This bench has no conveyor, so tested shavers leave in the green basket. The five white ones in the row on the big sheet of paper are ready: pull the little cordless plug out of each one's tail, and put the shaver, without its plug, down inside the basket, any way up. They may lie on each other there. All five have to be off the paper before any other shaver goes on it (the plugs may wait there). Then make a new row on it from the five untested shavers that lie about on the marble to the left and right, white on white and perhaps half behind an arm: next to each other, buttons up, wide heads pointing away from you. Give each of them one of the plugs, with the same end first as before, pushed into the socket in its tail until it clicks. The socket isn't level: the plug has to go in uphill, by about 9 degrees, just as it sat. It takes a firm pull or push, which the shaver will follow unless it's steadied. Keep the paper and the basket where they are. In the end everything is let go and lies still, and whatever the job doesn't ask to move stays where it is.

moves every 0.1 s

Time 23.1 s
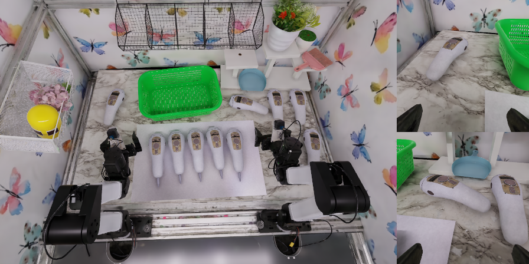C564 R578705356486532594599499515095 L424701344479529593598500522096

R495500488498501500460 L515499498496501499474
R490500475495501500460 L530499496493501497474
R488499469494501500460 L535497496492501496485
R489499466494503500464 L534496497491499496500
R491505464491504500474 L532500496488497496500
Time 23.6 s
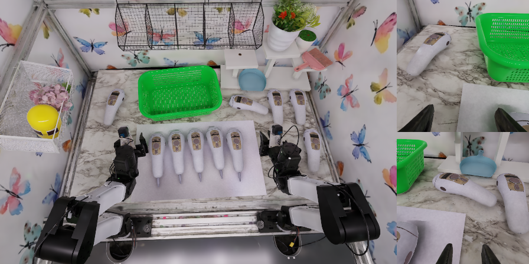C564 R573702347484534593598498517026 L437700343486536592599499515070

R490511459488505500491 L536502494486497496500
R496512468489505500500 L525502494489496497500
R497515467489506499500 L523502493489495497500
R496519464487506498500 L526502492488495497500
R491517458488506499500 L536498494488497496500
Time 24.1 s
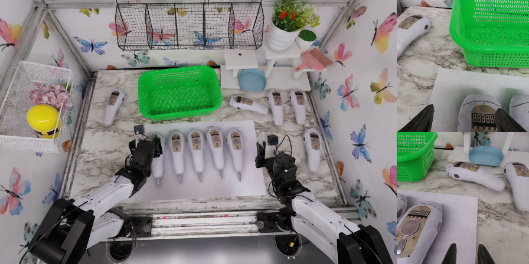C564 R567702336484539591598499517022 L451701342490548587599497514070

R498514467490507499500 L527497496491496497500
R501518467489509498500 L525503494489496498500
R500520465489509497500 L527505492488496498500
R494518461490508497500 L536501492487498497500
R502511471493509498500 L528499494490497497500
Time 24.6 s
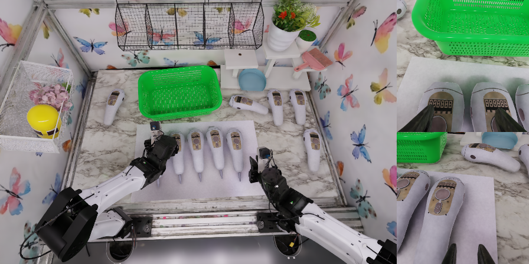C564 R558705320482548586598501521022 L468700340495560580599493511070

R503507476495512498500 L526500494490497498500
R499504478496513499500 L528503492489497499500
R487501475497511499500 L537502492488499498500
R494499483499512500500 L529500494491499498500
R494499487500514502500 L529500493490499498500
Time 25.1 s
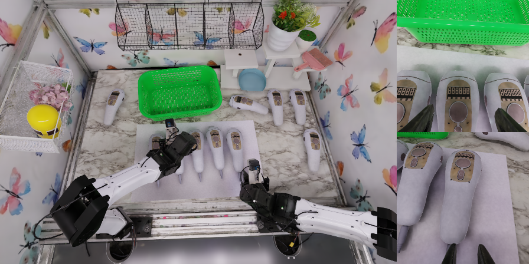C564 R552710309487557581598496518022 L482700339498569572599490511070

R491500487500514503500 L532502491488499498500
R480501483499511503500 L542501491487501498500
R485499488500510503500 L532502491489501498500
R497496496502509504500 L530503490488501499500
R505491502504508504500 L531504489487501499500
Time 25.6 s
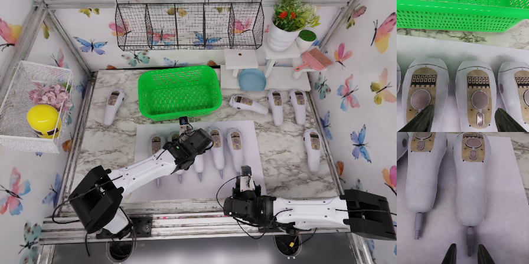C564 R546713303493561579599497511022 L494700338503576565599488510070

R506491504504505502500 L541503490486501498500
R505491504504504500500 L533503490489501498500
R503491504504503500500 L531504489488501499500
R503491503504503500500 L531505488487501500500
R502492503504502500500 L540504489486502499500
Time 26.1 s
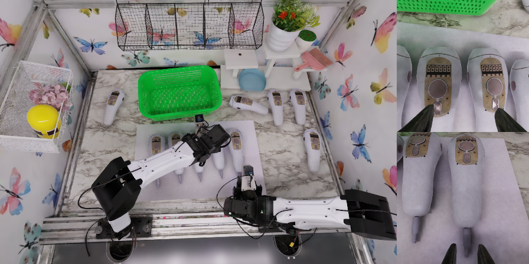C564 R547712303495560580600499507022 L512700337509584553598484509070

R502495502503501499500 L531504489489502500500
R501497501 L530506487488502500500
L531506487487502501500
L538505488486503500500
L530506487488503500500
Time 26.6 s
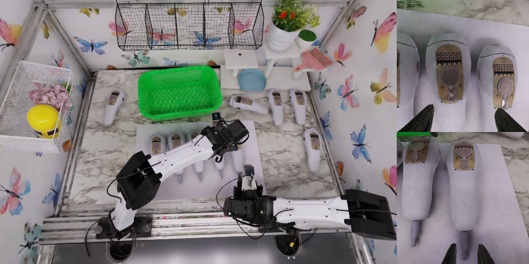C564 R547711304496558581600498506021 L526700336514589544598481507070

L523507486488502501500
L518506487489502502500
L519505490490501502500
L516506489491501502500
L511507489492501503500
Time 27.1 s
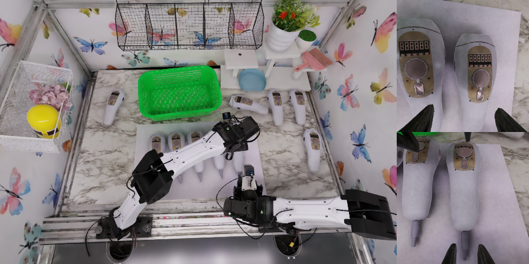C564 R547711304496558581600498506021 L537700334518592534598479506070

L508507489493501503500
L507506491494501503500
L506506492495501503500
L507505493495501503500
L507506493495501503500
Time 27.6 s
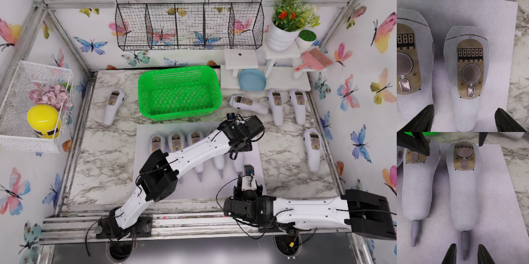C564 R547711304496558581600498506021 L541700333519594529598479505070

L505506493496500502500
L501506493496500503500
L498506493497500503500
L498505494497500503500
L499505495498500503500
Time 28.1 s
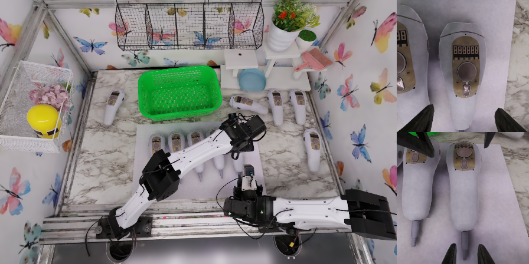C564 R547711304496558581600498506021 L542701332519594527598479505070

L499505495498500503500
L499505496
L499503497
hold
hold
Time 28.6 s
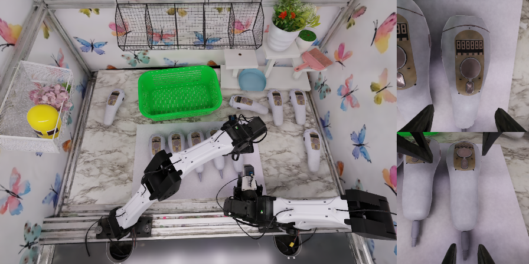C564 R547711304496558581600498506021 L542702331517595526598481506070

hold
hold
hold
R499514506 L504514499500498499500
R498527512 L508529498500496499500
R500533512 L510540498500496500500
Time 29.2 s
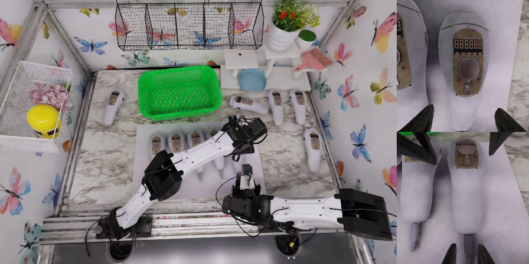C564 R546713305496558582600499506021 L543703331517595526598480507070

R501530508 L509544499500497501500
R496517504500498503500 L507534502
R496509503500499503500 L505524504
R500505501 L504517505503499498500
R504505500500500500495 L502513504503499499492
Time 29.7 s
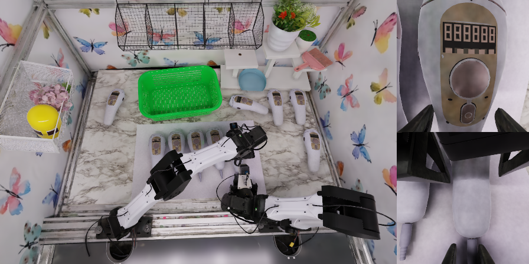C564 R545720307495558581600500507020 L546716330516595525598481509068

R505505500500500499495 L499511503502499500492
R506505500 L499506503502499500495
R507506500 L498505502
R506505500 L498505502
R504504500 L498505502
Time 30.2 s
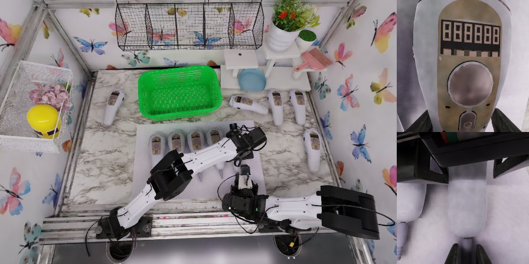C564 R546721307495558582600499507017 L546717330517595526598480509062

R502502500499500499483 L498503501501500501460
R502501500499500499483 L498502501501500501460
R500500499499500500491 L500500500501500500460
R500500499499500500492 L500500500500500500460
R500500499499500500492 L500500500500500500460
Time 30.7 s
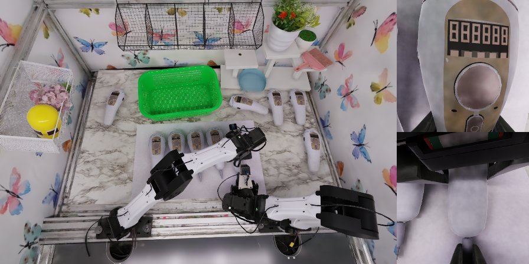C564 R547721307495558581600499507009 L546718331516595526598481510053

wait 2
R500501495 L499500505
R500502491 L499500509
R500501490 L499500511
R501501488 L500500509
R500500489 L500499509
R501500490 L500500509
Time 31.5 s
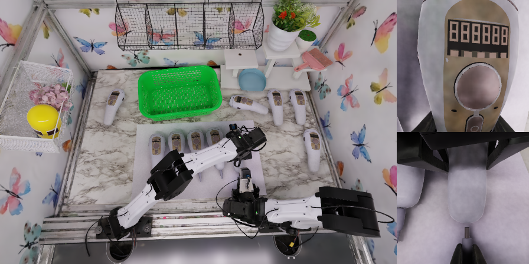C564 R547722304495559580600497508009 L546718330516595526598481509053

R499498491 L500500509
R500498493 L500500509
R500498496502502501492 L500500509
R500497499502502501492 L499500507
R500497500 L498500504
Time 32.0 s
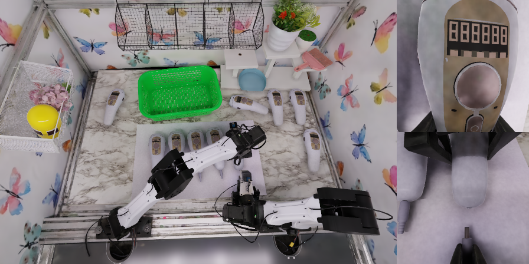C564 R547722301494560580600500507009 L546718332517595526598480509053

R500497500 L498500501
R500497501
R499498501
R499498501
R499498501
